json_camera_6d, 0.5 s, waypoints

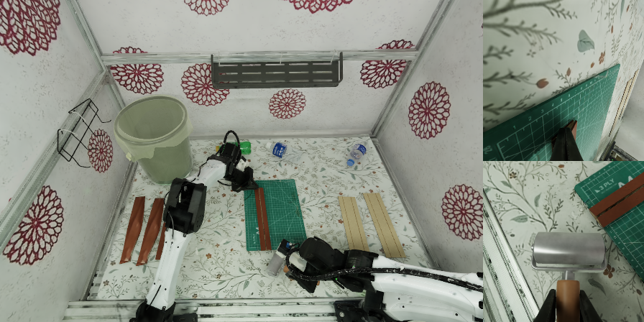R 154 341 771, -50 38 78, 51 -60 62, 23. L 58 105 1029, 72 41 56, 69 -49 -53, 0. Camera 878, -2 -64 -77
{"right": {"position": [0.154, 0.341, 0.771], "rotation": [-0.703, -0.704, -0.103, 0.506, -0.597, 0.622], "gripper": 0.023}, "left": {"position": [0.058, 0.105, 1.029], "rotation": [-0.053, -0.769, 0.637, 0.692, -0.488, -0.532], "gripper": 0.000}}

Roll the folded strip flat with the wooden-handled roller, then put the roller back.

{"right": {"position": [0.124, 0.292, 0.766], "rotation": [-0.420, -0.897, 0.139, 0.860, -0.344, 0.377], "gripper": 0.000}, "left": {"position": [0.056, 0.107, 1.031], "rotation": [-0.061, -0.767, 0.639, 0.706, -0.485, -0.515], "gripper": 0.000}}
